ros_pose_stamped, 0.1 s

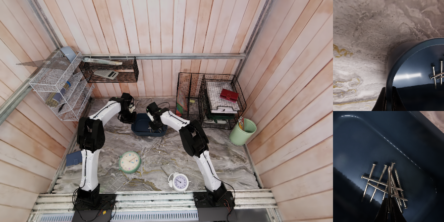R 436 5 41, 32 20 -93, 58 -81 3, 2. L 461 161 55, 12 -19 -98, -6 -98 18, 5. Camera -119 -63 882, 63 -1 -77, -2 -100 -1
right_pose: {position: {x: 0.4362, y: 0.0052, z: 0.0407}, orientation: {x: -0.934, y: -0.302, z: -0.185, w: 0.045}}
right_gripper: {position: 0.0024}
left_pose: {position: {x: 0.4610, y: 0.1614, z: 0.0546}, orientation: {x: 0.994, y: -0.027, z: 0.062, w: 0.092}}
left_gripper: {position: 0.0054}

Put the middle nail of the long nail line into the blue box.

right_pose: {position: {x: 0.4346, y: 0.0090, z: 0.0245}, orientation: {x: -0.936, y: -0.300, z: -0.176, w: 0.057}}
right_gripper: {position: 0.0000}
left_pose: {position: {x: 0.4589, y: 0.1613, z: 0.0506}, orientation: {x: 0.994, y: -0.021, z: 0.056, w: 0.086}}
left_gripper: {position: 0.0000}
